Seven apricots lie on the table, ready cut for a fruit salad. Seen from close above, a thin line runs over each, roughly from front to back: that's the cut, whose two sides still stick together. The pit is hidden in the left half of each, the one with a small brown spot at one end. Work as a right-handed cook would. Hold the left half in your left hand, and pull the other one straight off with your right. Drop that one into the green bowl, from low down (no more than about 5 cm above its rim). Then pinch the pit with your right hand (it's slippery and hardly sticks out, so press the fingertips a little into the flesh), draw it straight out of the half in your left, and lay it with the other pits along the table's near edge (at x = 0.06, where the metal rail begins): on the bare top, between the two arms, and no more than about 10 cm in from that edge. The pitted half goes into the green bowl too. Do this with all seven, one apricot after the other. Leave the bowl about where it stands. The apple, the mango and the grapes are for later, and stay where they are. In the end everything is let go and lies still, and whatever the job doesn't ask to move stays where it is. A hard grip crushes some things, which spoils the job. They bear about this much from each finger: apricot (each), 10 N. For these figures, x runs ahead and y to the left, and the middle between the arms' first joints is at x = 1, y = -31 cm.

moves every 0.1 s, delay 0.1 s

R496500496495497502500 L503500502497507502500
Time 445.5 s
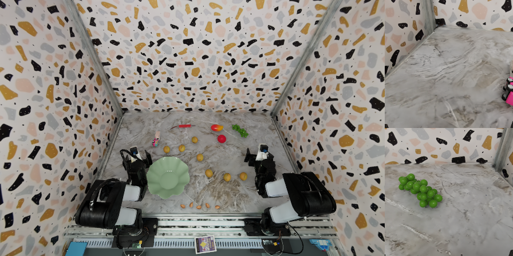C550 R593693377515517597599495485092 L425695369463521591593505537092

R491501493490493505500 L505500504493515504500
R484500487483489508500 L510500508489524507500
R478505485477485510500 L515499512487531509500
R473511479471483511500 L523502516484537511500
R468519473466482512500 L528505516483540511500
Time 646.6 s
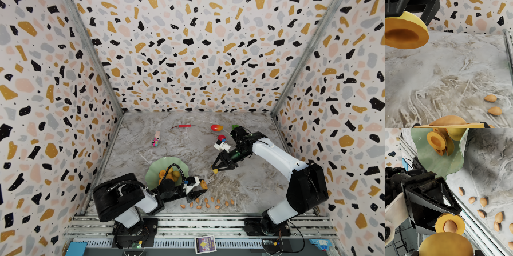C550 R526677340423558473556582516040 L517692324595512530530502405044

R434519525503506494500
R427525517503508493500
R424527516504511493500
R424528516505513494500
R424528517506513495500
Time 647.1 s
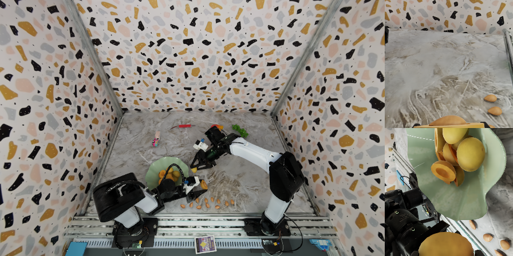C550 R500686343428563472562577515040 L517692324595512530530502405044

R434528518506513496500
R444528518506512497500
R461523516506510499500
R472518515506508500500
R482509513506506501512
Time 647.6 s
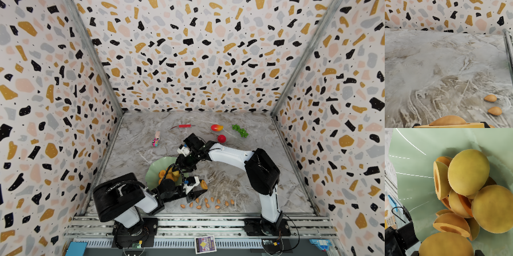C550 R480698345430568478568573511040 L517692324595512530530502405044

R487503511506505501512
R490499509506504501507
R491500507505503501500
R492501505504503500500
R492501505504502500500
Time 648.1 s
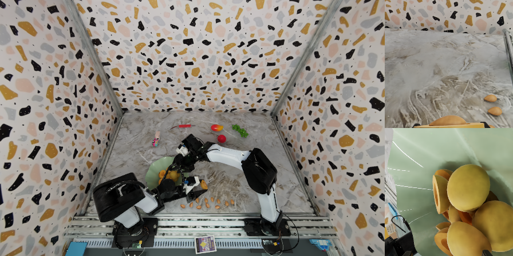C550 R478700347429568481568573510051 L517692324595512530530502405044

R494501504504502500500
R497502503
R499502502
R501502501
R501503499
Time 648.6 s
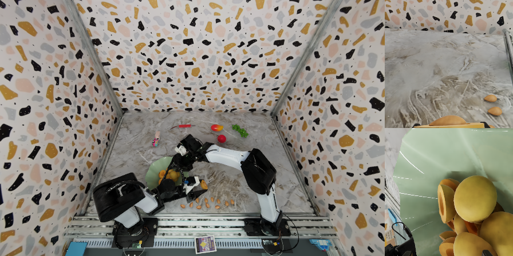C550 R476699349428568486567573512051 L517692324595512530530502405044

R502503498
R502503498
R502503498
R502503498
R502502498
R501502498
R501501498
hold
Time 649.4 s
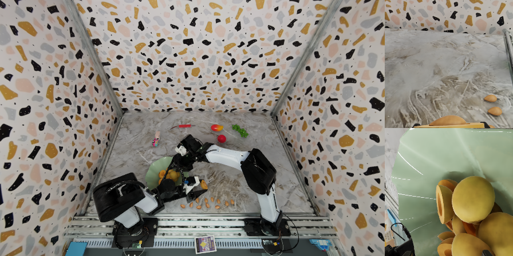C550 R476700349429569486568573512051 L517692324595512530530502405044

R507490499499499501500
R513478501
R529463500500497502500
R543447499500495504500
R564445498501494506500
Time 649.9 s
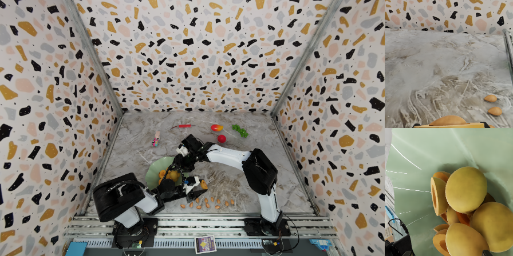C550 R480698348430569484569572511051 L517692324595512530530502405044

R578455492501493506500
R585474480500491505500
R584484471499489505500
R570484457500487507477
R557480447500486509477
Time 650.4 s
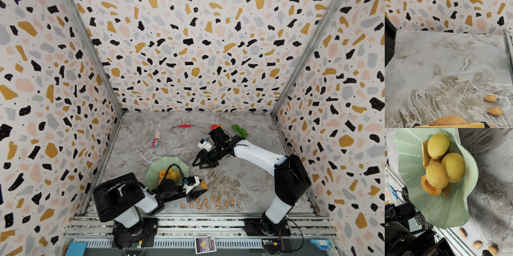C550 R510687346427566482565575514046 L517692324595512530530502405044

R535483446501487509488
R519489450500490508500
R505499464500493506500
R497504476499496505500
R490504487501497505500
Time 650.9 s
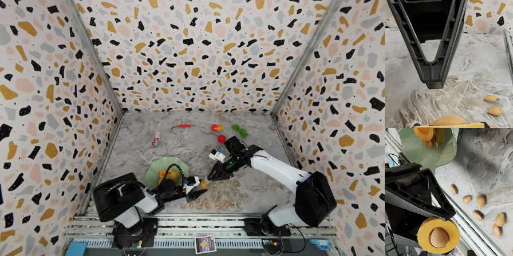C550 R523686329427563474559578520029 L517692324595512530530502405044

R488503493501499505500
R490498497501500505500
R493494499501500504500
R496492501501500503500
R498492499
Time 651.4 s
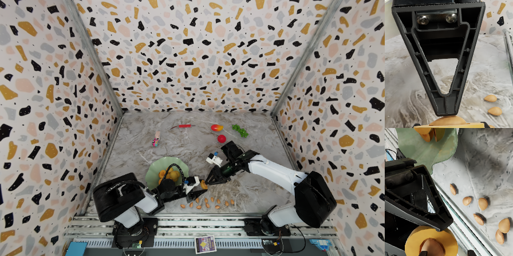C550 R520690327426561473557579521029 L517692324595512530530502405044

R499492499
R499492499
R499492499
R499493499
R499493499
R499494499
R499495500
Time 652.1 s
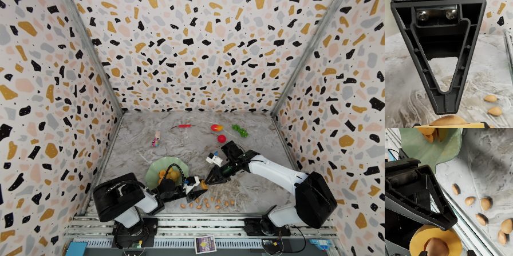C550 R520689326425560473556580522029 L517692324595512530530502405044

R499497500
hold
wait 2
R498503499
R495505498
R492508498
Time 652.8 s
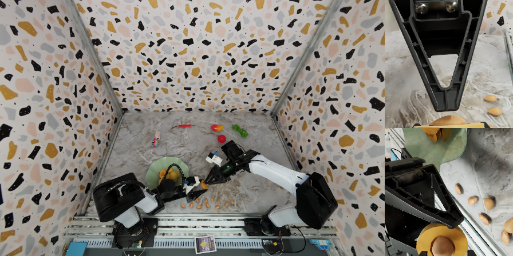C550 R519688326425560472556580522029 L517692324595512530530502405044

R491510498
R492513499 L501493501502500497500
R493516499 L502485502504500495500
R495516500 L504478503505500492500
R495515500 L505470503507500490500
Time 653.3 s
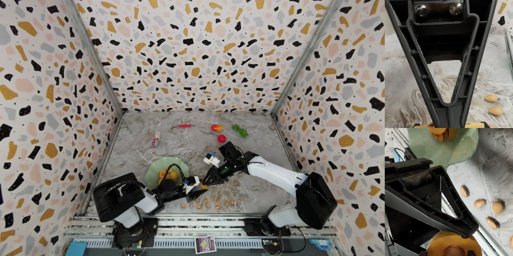C550 R516688325424559472555581522029 L517692324594513530530502405044

R496514500501501499485 L505469503508500489500
R496514499501500499485 L505469503508500489500
R495512498501499500491 L505468503508500489500
R494508498 L505468503508500489500
R494508498 L505468503508500489500
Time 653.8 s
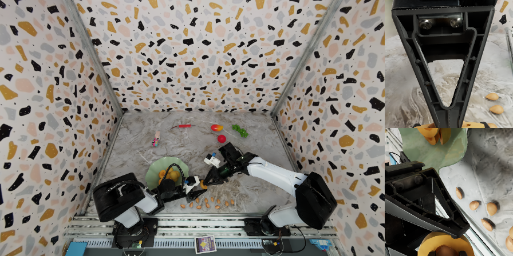C550 R516690325425561474557580520016 L517693325594513531531501405044

R494508497 L505468503508501489500
R494508498 L505468503508501489500
R494508497 L505468503508501489500
R496507498 L504483500505501494500
R497506498 L501498498501501499500
R503501500 L501498498
R508496502 L500498499
R515490504 L500497499
R519485505 L500498500
R525487504
R526492500
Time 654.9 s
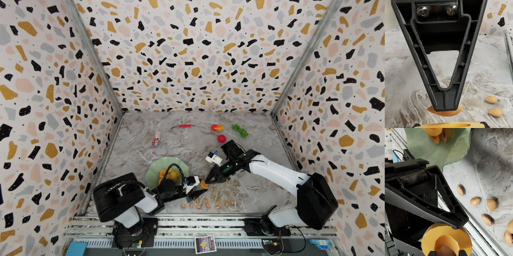C550 R519686327424560474556580521016 L517692324595512530530502405044

R524499495
R521503493 L500502499
R514504494
R509505495
R506506496
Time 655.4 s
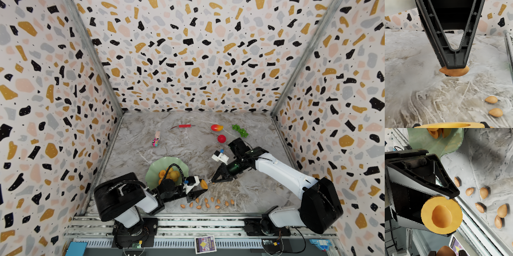C550 R526684326424560474555580523016 L517692324595511530530502405044

R505507497
R505506498
R504506498
R504506498
R502504499
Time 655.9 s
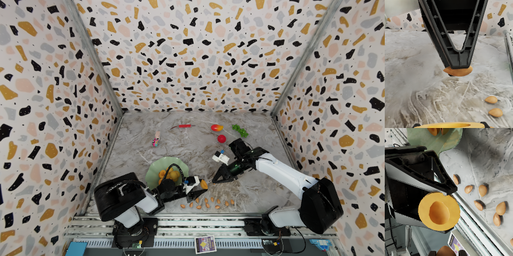C550 R527684326424560473555580523016 L517692324595511530530502405044

R501502500
hold
hold
L495500502499499502500
L490501503497498504500
L481501505495497508500
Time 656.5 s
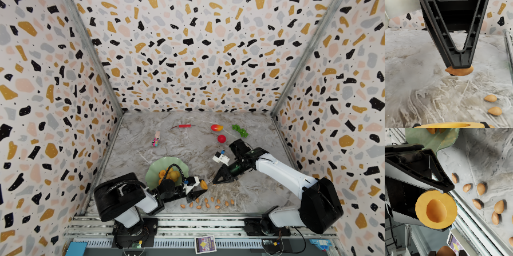C550 R527685325425560473555580522016 L517692324595512530530501405044

L475502508494495510500
L468508510491494515500
L464519508487494521500
R499506497504503496500 L461524508484494524500
R497510495508505491500 L461523507482495525500
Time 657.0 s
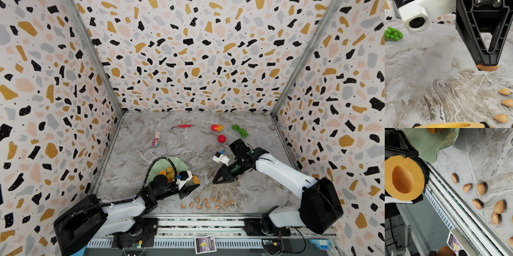C550 R527685325425560473556580522016 L506687329590520540540501408044

R487519493516509484500 L461523506481495525500
R476525496522512479500 L460523502480496525500
R467532502526517476500 L459520500481496523500
R463536511528523475500 L459515499482496522500
R460536518531526476500 L459511498483496520500
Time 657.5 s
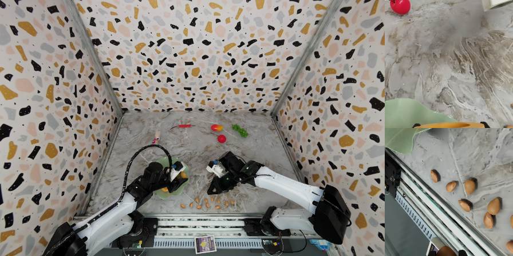C550 R520694316439578485571561534016 L491691336575550544552498415044

R458537521532528477500 L460508498484496519500
R459528525532526482500 L459508498484496519500
R459518526531524488500 L460508498484496519500
R470512526524519495500 L461507498486496518500
R480513523518515499500 L462507498487496518500
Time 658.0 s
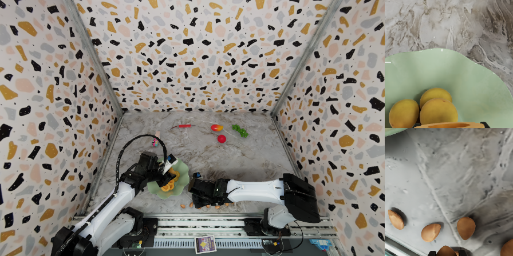C550 R506712314468593517591525535016 L476693340556572541561497421044

R489512519513511502500 L467508497489497515500
R491512516510508503500 L472508497490497513500
R493507513508506503500 L479509496492498510500
R495504510507505502500 L484509497494498508500
R496499510507504502514 L488507497496499505500
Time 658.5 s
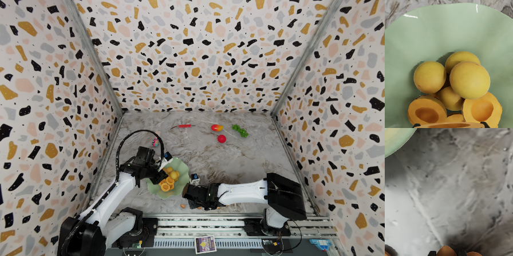C550 R504718317471592527593521529016 L466697341541585534565499424044

R497499509507504502514 L490504498497499504500
R498499508506503501509 L493502498498499502514
R499499508506503501500 L495501497498499502514
R498499507505503500500 L496499496498499501509
R499500505504502500500 L496499496
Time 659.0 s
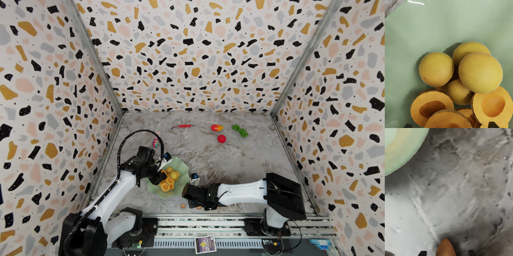C550 R503717318470591530593522528030 L464699342537587533566501425057

R500500502 L497499496
L497499496
L498499496
L499498497
L500497498
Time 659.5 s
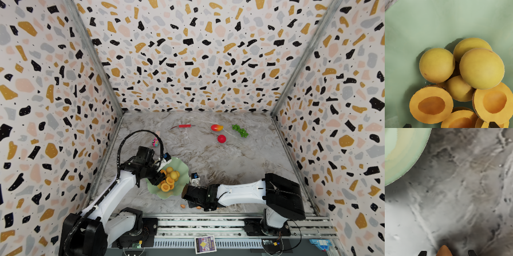C550 R503717319471590533594521527030 L463700341536588532567500426058

L500497500
L500496501
L501497502
L501497501
L501498501
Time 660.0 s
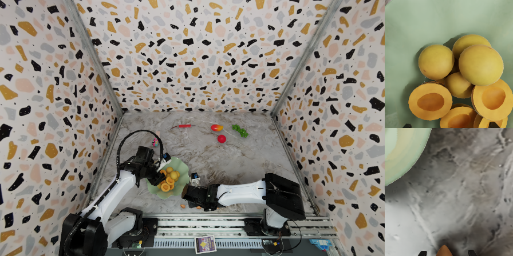C550 R503717319471590533594521527030 L463699341535588531567500426058

L501498501
L501499500
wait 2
R500489499 L500490499
R500478499 L498479498
R501463500 L494460494
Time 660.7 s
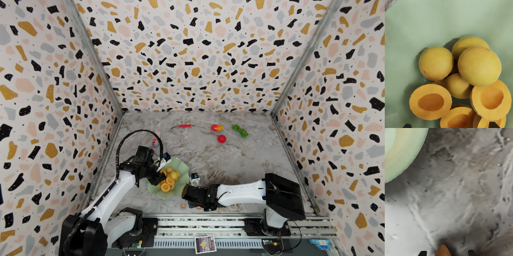C550 R503717319472590533594519527030 L463697341536588532567500425058

R500451502 L490448489
R518450506 L485449480
R539458509 L481457472495501501500
R562469512499500498512 L484475471492502501500
R576480515498499496512 L489487473492503501500
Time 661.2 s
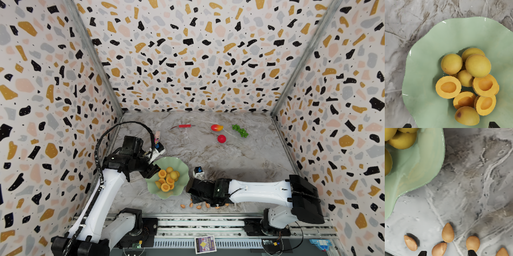C550 R508700321467588535593524527033 L458675340536585539569504427058

R581490514498498495514 L496498480492504501500
R579493513498496496508 L499503486494503500500
R577496511498495496511 L501504491495502500500
R576497509497494497507 L501504495497501500500
R571497507497492497513 L501503497
